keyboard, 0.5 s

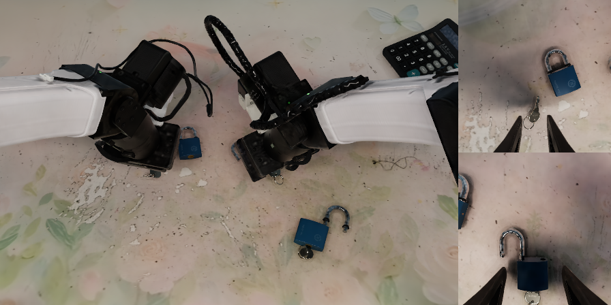R 53 696 460, -19 91 37, 88 0 47, 68. L -127 672 444, 7 94 32, 97 1 -23, 30. Camera 716, -1 83 56, 100 1 0

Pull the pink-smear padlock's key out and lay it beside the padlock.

R> d2 f1 L> f2 k1 e1 j2
